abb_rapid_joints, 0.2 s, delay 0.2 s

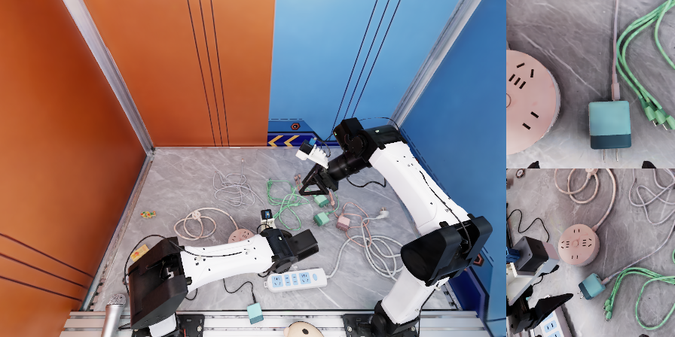R joints 15 105 110 -84 -44 -40, 322 -95 266, -4 71 -71, 86 -34 -39, 55. L joints -67 102 74 -53 -31 -74, 215 12 96, 53 8 -84, 16 -99 1, 61. Camera -56 58 793, 65 0 -76, 0 -100 0
T_ROB_R: MoveAbsJ [15.4,105.3,110.5,-84.1,-44.0,-39.7], vmax, fine, tool0;
T_ROB_R: g_MoveTo 55.2;
T_ROB_L: MoveAbsJ [-67.4,101.9,73.8,-52.5,-30.8,-74.3], vmax, fine, tool0;
T_ROB_L: g_MoveTo 61.4;

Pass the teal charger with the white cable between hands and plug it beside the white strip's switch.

T_ROB_R: MoveAbsJ [19.5,107.0,114.9,-89.8,-49.2,-49.6], vmax, fine, tool0;
T_ROB_R: g_MoveTo 54.5;
T_ROB_L: MoveAbsJ [-69.1,107.0,78.1,-57.1,-28.6,-79.6], vmax, fine, tool0;
T_ROB_L: g_MoveTo 59.9;
